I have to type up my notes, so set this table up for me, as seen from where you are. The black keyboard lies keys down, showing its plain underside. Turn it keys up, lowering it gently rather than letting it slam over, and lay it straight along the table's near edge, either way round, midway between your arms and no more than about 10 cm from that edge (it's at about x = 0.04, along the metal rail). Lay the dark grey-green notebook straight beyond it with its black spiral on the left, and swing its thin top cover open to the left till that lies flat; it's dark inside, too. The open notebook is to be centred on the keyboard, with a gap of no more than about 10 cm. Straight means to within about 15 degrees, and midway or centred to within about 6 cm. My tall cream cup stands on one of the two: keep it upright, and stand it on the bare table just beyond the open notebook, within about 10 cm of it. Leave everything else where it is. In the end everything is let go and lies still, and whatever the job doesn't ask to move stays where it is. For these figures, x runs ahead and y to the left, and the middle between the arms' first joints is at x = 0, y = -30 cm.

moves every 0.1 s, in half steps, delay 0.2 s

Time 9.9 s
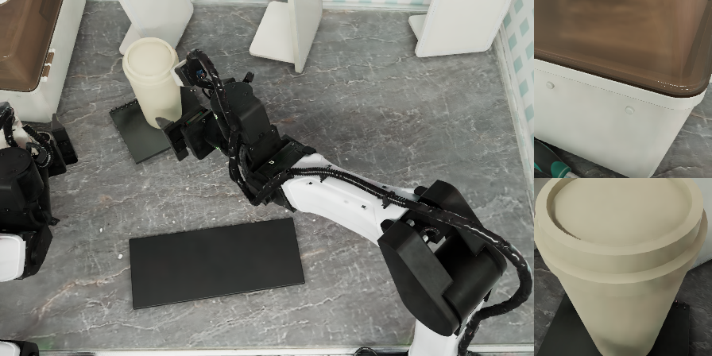C568 R475677355437544564572501569093 L412686347469530590595501532094

R467516534
R473516530
R477516525
R488514515
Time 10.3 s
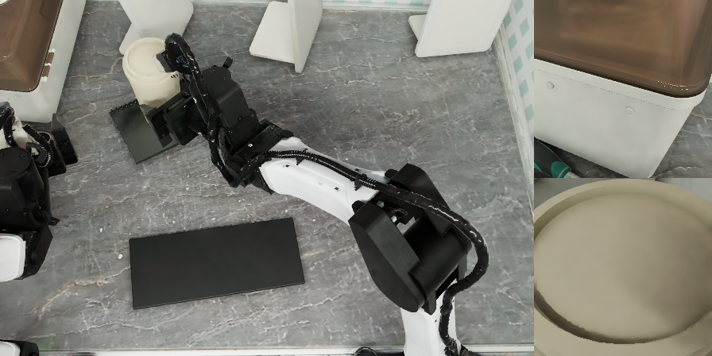C568 R468679362437544564572501570093 L412686347469530590595501532094

R491512512
R492510510
R488510515
R489510513
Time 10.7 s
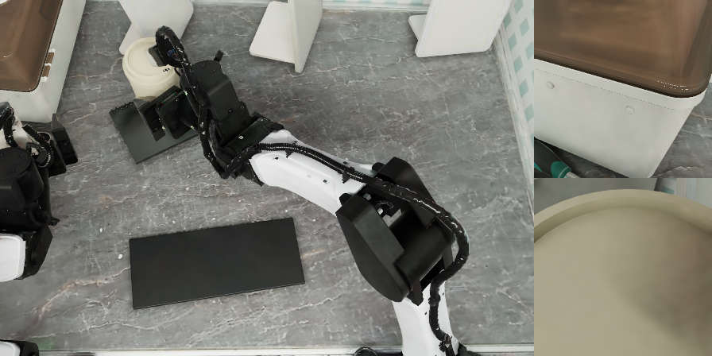C568 R466680365437545564572501570093 L412686347469530590595501532094

R490512513
R491514512
R494512510
R498510506
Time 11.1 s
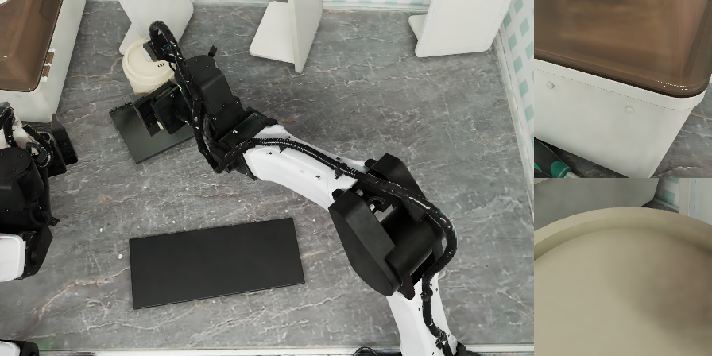C568 R463680367437544564572501570093 L412686347469530590595501532094

R501510503
R502508501499500497495
R502506501501500498495
R502506501501500498490
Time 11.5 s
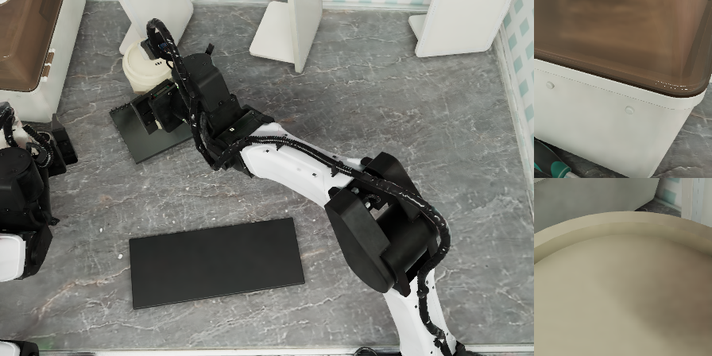C568 R463681368437545564572501570092 L412686347469530590595501532094

R502506501501500498490
R502506501501500498490
R500504500501500498490
R500506500501500498490
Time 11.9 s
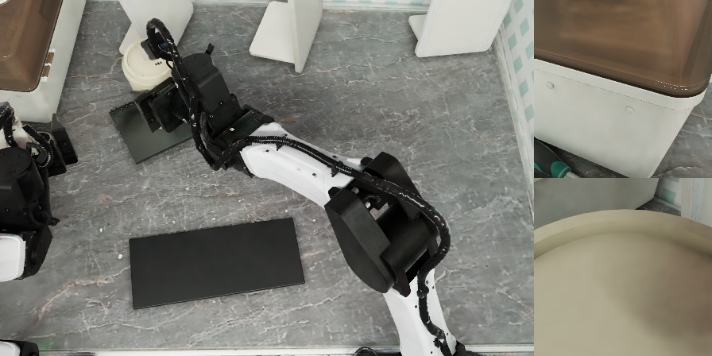C568 R463681368438545564572501569080 L412686347469530590595501532094

R500506500501500498495
R500504500501500498495
R500506500501500498495
R500504500501500498505
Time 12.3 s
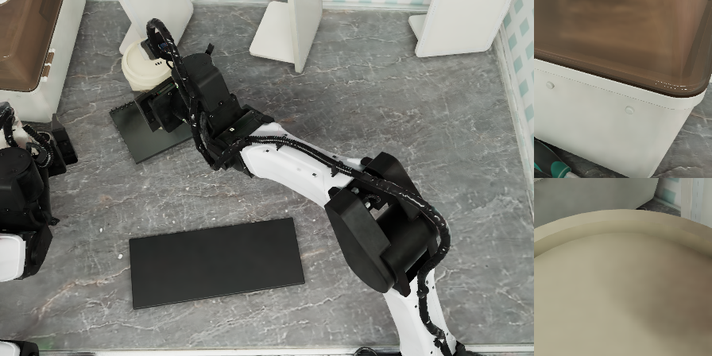C568 R463681368438545564572501569079 L412686347469530590595501532094

R500504500
R500504500
R500504500
R500504500
R500504500
R500504500
R500504500
R501504498
R503504499
R503504499
R501504498
R503488499
R503472499
R501452498
R503434499
R503418499
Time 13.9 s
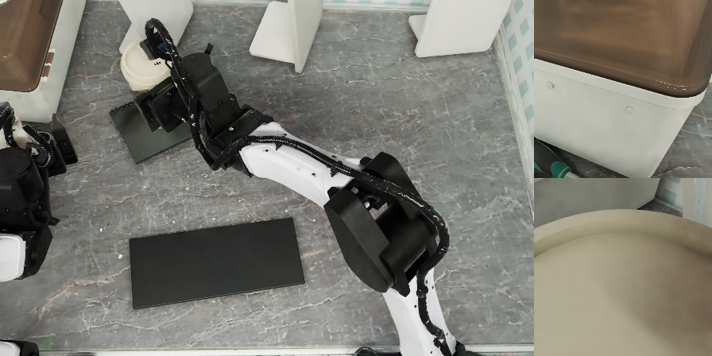C568 R463681368438546564572500570079 L412686347469530590595501532094

R500400500502500505500
R499402502505502509500
R499404504508502512500
R496404505513502516500
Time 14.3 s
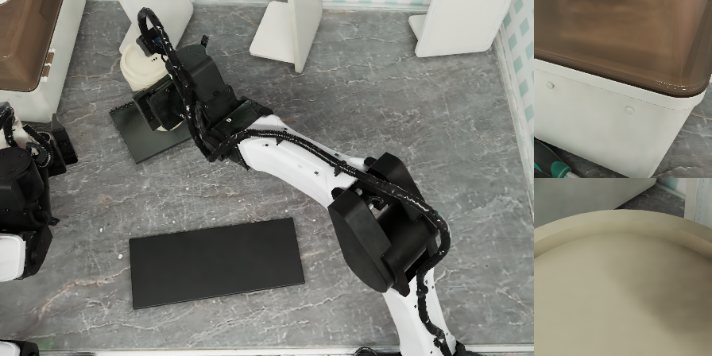C568 R463681367440552561571500570079 L412686347469530590595501532094

R495404507515502517500
R495404507515502517500
R495404507515502517500
R495406507515502517500
R495408507515502517500
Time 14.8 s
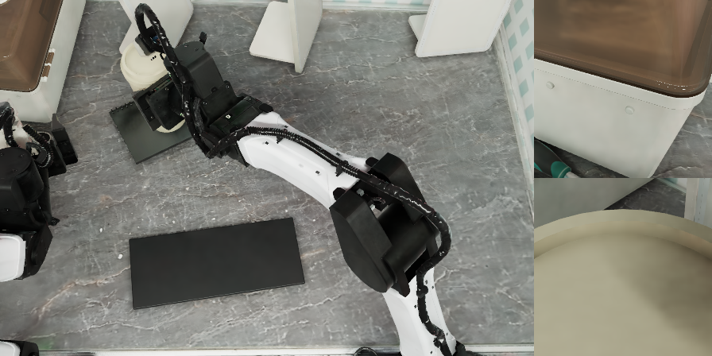C568 R463680367441554560571500570079 L412686347469530590595501532094

R494412509515500517500
R493430508512500513500
R495462507509500510500
R496494505
